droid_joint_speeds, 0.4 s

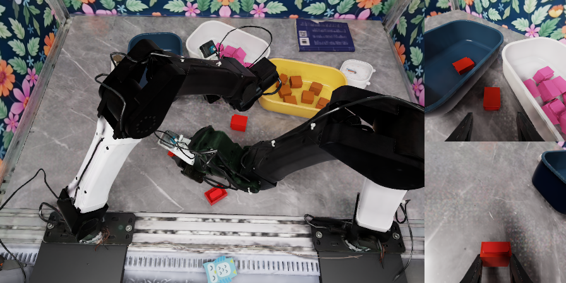R joints 70 108 43 31 10 -8, 184 114 43, 44 70 -56, 90 -39 21, 31. L joints -49 131 94 -40 -64 -80, 413 53 77, 75 51 -43, 58 -81 6, 51. Camera -133 20 693, 48 2 -88, 3 -100 0

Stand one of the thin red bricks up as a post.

[-0.04, 0.32, -0.07, 0.62, -0.03, 0.23, 0.80, 0.00, 0.00, -0.01, 0.01, 0.00, 0.01, 0.46]
